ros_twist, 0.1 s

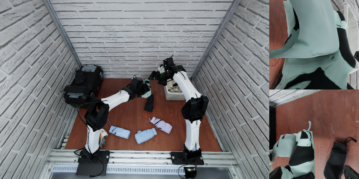R 503 -116 227, 37 49 -79, -1 -85 -53, 93. L 456 -55 164, 55 -59 -59, 9 -66 74, 64. Camera -94 29 861, 62 1 -78, 1 -100 -1

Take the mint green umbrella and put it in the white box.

right_twist: {linear: {x: 0.000, y: 0.000, z: 0.000}, angular: {x: 0.00, y: 0.00, z: 0.00}}
right_gripper: {position: 0.094}
left_twist: {linear: {x: -0.006, y: 0.017, z: -0.049}, angular: {x: 0.13, y: 0.10, z: 0.02}}
left_gripper: {position: 0.023}
